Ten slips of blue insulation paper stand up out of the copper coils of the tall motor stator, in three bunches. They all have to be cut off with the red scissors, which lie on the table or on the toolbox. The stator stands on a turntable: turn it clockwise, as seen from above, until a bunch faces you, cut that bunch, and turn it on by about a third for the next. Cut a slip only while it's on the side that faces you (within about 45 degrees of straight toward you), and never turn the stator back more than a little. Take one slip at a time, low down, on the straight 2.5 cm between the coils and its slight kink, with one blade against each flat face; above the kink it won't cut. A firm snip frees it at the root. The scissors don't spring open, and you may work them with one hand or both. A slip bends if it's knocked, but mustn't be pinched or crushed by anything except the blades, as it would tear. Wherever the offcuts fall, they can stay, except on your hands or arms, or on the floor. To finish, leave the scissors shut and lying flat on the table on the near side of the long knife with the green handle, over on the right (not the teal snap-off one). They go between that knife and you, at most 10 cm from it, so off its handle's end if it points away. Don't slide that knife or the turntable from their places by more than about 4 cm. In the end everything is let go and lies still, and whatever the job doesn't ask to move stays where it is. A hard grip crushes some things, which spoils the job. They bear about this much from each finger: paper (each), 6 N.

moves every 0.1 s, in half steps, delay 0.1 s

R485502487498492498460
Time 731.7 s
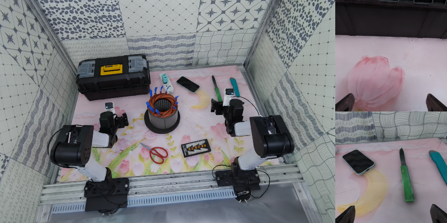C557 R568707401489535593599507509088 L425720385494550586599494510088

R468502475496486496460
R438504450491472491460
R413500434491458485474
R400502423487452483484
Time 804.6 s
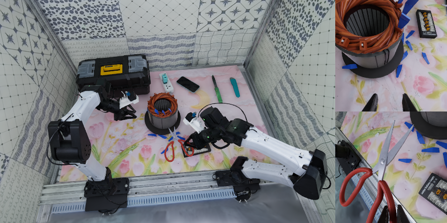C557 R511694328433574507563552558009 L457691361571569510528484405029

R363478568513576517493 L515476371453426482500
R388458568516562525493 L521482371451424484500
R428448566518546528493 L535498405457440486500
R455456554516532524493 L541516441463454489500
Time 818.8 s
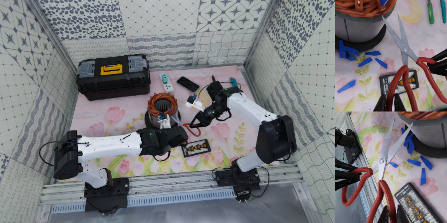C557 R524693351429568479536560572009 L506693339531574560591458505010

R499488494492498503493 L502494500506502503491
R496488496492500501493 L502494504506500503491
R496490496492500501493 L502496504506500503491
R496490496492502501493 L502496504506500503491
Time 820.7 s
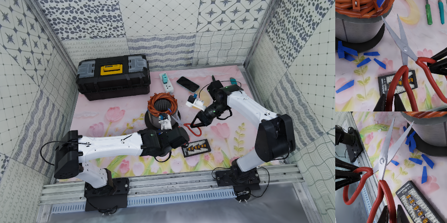C557 R524692351430567478536561571009 L506692339530573561591458505010

hold
hold
hold
hold
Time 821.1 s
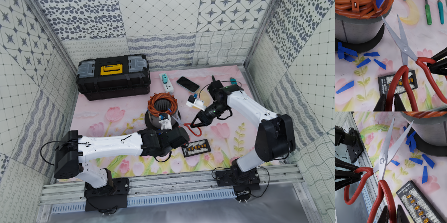C557 R524692351429567478536561571009 L507692339530573562591458504010

R485502513 L481504514500504500491
R472506526504500498493 L461504529
R464506539 L456504540
R464504543504502498493 L456502542
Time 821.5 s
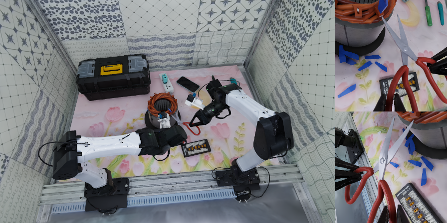C557 R521692354429567478536562570009 L503692343531572562591459503010

R473502528504514498493 L477502532498490500491
R481504508504524498493 L492502517498478498491
R478498482498526504493 L527486512501470484491
R473488467493524507493 L555466519505466468491
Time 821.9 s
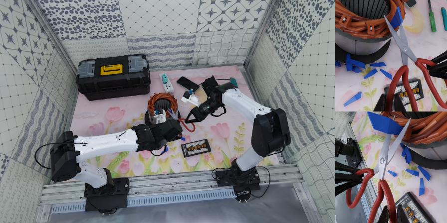C557 R518693357427566483542563566009 L502693347527572564591459508010

R469482467493514509493 L556456521505472462491
R465482467495502512492 L558450523506480458491
R465480469495496512492 L554448523506484458491
R467480467495494512492 L554448523506484458491
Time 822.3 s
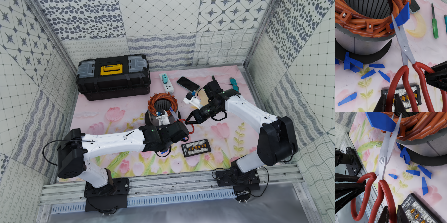C557 R518693355426566489547564561009 L503693347522571566590459513010

R481476470497494508492 L547452514503488466491
R496474476502494504492 L538456503500492474491
R511478463504496500492 L538466481500492482491
R526484454508498499492 L536478461497492488491
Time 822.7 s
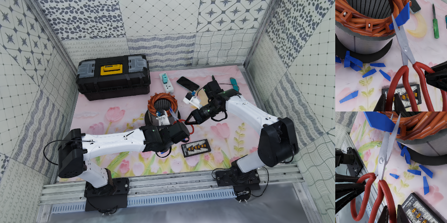C557 R518691354426566488547564561009 L504691345522572566591460514010

R530498460510490497492 L526494460497502492491
R531512473510480495492 L509510465496510496491
R519520494510470497492 L493516483496520498491
R514520505512462499492 L483518490496528498491
